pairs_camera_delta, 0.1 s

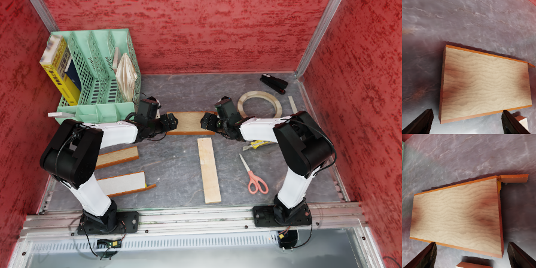R 42 -44 951, -40 -10 91, 87 25 42, 76. L -141 -43 947, 35 -12 93, 89 -27 -37, 76. Camera 848, 1 -53 -85

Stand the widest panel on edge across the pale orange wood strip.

R: position x=-1 y=+9 z=+15 rotation rx=+0.5 ry=-0.1 rz=+0.2 | L: position x=+3 y=+10 z=+14 rotation rx=+0.5 ry=+0.1 rz=-0.1 grip=-1
